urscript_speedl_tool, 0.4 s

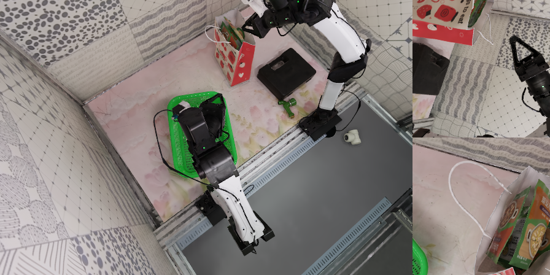R 148 643 620, -59 70 41, 58 2 82, 20. L 41 613 307, 29 36 89, -2 -92 38, 32. Camera 1033, 1 95 31, 100 -1 0

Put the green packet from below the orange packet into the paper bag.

speedl(in_tool([-0.001, 0.001, -0.001, -0.01, 0.00, -0.01]), a=5) # right
rq_move(199) # right
speedl(in_tool([0.000, 0.000, 0.000, 0.00, 0.00, 0.00]), a=5) # left
rq_move(164) # left
